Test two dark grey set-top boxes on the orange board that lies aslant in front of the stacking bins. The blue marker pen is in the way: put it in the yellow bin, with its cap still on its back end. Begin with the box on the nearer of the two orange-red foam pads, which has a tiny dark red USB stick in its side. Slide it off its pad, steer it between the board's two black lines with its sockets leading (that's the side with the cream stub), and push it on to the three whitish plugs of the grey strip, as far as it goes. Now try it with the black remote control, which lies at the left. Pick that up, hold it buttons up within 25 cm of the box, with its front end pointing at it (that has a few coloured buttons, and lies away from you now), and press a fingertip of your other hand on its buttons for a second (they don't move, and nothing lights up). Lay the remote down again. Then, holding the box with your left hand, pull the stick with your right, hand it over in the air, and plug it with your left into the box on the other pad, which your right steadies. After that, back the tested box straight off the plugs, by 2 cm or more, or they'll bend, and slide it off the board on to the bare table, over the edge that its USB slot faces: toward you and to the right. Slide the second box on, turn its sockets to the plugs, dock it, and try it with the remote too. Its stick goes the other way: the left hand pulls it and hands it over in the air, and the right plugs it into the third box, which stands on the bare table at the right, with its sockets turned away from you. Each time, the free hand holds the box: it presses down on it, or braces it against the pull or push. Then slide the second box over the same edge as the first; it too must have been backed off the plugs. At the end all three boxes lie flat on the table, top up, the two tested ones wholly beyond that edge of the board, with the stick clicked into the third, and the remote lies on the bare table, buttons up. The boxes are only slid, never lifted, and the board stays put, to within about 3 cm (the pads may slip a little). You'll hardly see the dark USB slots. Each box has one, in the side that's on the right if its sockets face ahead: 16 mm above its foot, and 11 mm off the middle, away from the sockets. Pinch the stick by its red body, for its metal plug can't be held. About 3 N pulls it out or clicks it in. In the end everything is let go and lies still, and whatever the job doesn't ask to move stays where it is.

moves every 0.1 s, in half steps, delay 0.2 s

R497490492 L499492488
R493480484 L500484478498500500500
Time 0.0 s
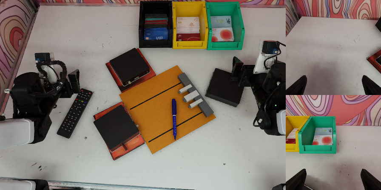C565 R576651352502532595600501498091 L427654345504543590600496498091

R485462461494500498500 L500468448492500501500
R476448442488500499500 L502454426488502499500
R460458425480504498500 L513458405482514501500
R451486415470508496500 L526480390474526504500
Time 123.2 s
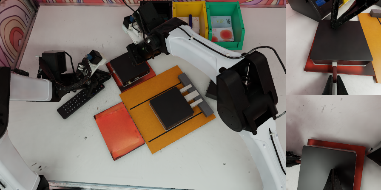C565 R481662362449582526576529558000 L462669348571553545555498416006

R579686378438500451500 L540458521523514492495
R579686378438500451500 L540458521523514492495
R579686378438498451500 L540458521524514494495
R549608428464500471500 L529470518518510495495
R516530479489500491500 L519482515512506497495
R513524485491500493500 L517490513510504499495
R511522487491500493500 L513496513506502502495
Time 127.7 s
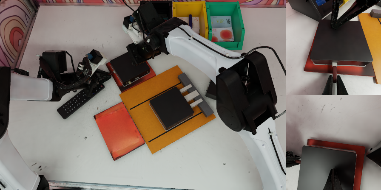C565 R482662362449582526576529558000 L462669349571554545555497417006

R507516489494500494500 L513496511506502502495
R505512492494500496500 L513496511508502501495
R505512492494500496500 L513496511508502501495
R505514492494500496500 L513496511508502501495
R505514492494500496500 L513498511508502501495
R507514491494500496500 L513498511506502502495
R505514492494500496500 L513498511508502501495
R507514491496500496500 L513498511508502501495
R507514491496500496500 L513498511508502501495
R507514491496500496500 L513498511508502501495
R507514491494500496500 L513498511508502501495
R507514491494500496500 L513498511508502501495
R505514492494500496500 L513498511508502501495
R507514491496500496500 L513498511508502501495
R507514491496500496500 L513498511508502501495
R559610433463502467500 L515490511512504499495
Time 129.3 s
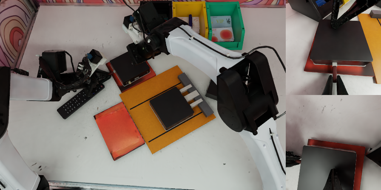C565 R482662362449582526576529558000 L462668349572553545555497417006

R611704375431504437500 L519480513516508499495
R638758313408500421500 L539456517526516494495
R666806253386498404500 L560432524537524489495
R664790259391498408500 L560432524537524487495
R654778256391496412500 L572414527545530485495
R646774250391494414500 L586396528553536480495
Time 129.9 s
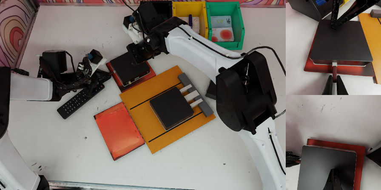C565 R482663362450583526576529558000 L462669349571554545555497417006

R643774248391494416500 L588392527555536480495
R641774247391492416500 L592386527556538478495
R641774249389492416500 L592386527557538480495
R643774248389492416500 L590386527556538478495
R609720321419496436500 L560424522539526485495
R574664394449500456500 L529460518523514492495
R543588437470500476500 L519474513518510495495
R510512479492500495500 L511486509512506497495
R509518483494500496500 L513490509510504499495
R505516486494500496500 L513496511508502501495
R505516488494500496500 L513496511508502501495
R503512490494500496500 L513496511508502501495
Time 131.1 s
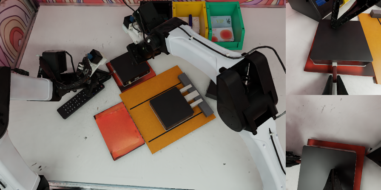C565 R482662362449582526576529558000 L462669349571554545555497417006

R503512490494500496500 L513496511508502501495
R503514490494500496500 L513496511508502501495
R503514490494500496500 L513496511508502501495
R503514490494500496500 L513498511508502501495
R503514490494500496500 L513496511508502501495
R503514490494500496500 L513496511508502501495
R503514490494500496500 L513498511506502502495
R505514490496500496500 L513498511506502502495
R503514490494500496500 L513498511506502502495
R503514490494500496500 L513498511506502502495
R503514490494500496500 L513498511508502501495
R505514490494500496500 L513498511508502501495
R503514490496500496500 L513498511508502501495
R560618419459500465500 L519484513514506499495
R617722349423502432500 L527470514520510496495
R660782261389498408500 L562426521539526487495
R704836178357494384500 L596382529561540479495
R701816182361494388500 L594382529561540479495
R701812184363494388500 L592384529558538478495
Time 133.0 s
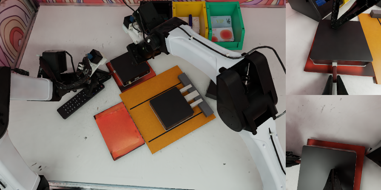C565 R482663362450582526576528558000 L462669349571554545555497417006

R701810184363494388500 L590384527558538478495
R701810184363494388500 L590384527558538478495
R701810184363494388500 L590384527558538478495
R701810184363494388500 L590384527558538478495
R701810184361494388500 L590384527558538478495
R701810184361494388500 L590384527558538478495
R701810184361494388500 L590384527558538478495
R701810184361494388500 L590384527558538478495
R701810184361494388500 L590384527558538478495
R701810184361494388500 L590384527558538478495
R701810184361494388500 L590384527558538478495
R500500500500500500500 L500500500500500500495
hold
R502508496 L506496500
R505530490494500494500 L508496501
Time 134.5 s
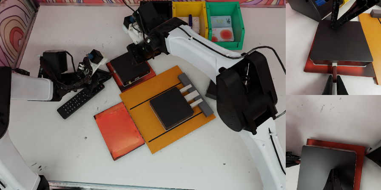C565 R482663362450582526576528558000 L462669349571554545555497417006

R507536487491500493500 L508496501
R507536487491500493500 L508496501
R507536487491500493500 L508496501
R507536487491500493500 L508496501
R507536487491500493500 L508496501
R507538487491500493500 L508496501
R507538487491500493500 L508498501
R524578468479502484500 L508496501
R540620449468502474500 L508494501
R540618449468502474500 L506492500
R540616449468502474500 L504492500
R531596458474502480500 L502492498
R524576466481500485500 L502492498
R518566473483500489500 L502492498
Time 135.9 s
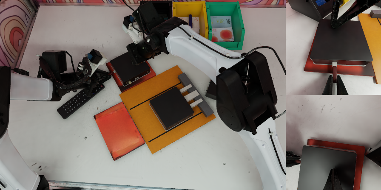C565 R482662362450583526576528558000 L462669349572553545555497417006

R514556477485500491500 L502492498
R512552479487500491500 L502492498
R510548479487500493500 L502492498
R510548479487500493500 L502492498
